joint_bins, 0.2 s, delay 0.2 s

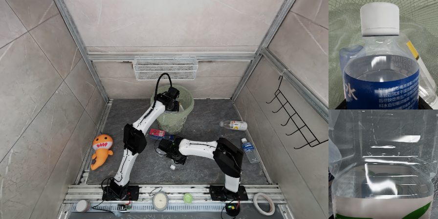R joints 61 110 71 -51 12 86, 198 -23 29, 19 -10 -98, -42 -91 1, 70. L joints -34 132 135 -59 -8 -24, 490 6 193, 53 -19 -82, -16 -98 12, 63. Camera -114 57 902, 64 0 -77, 0 -100 0

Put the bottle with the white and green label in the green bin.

128 126 131 120 128 130 98 128 125 131 126 129 142 214
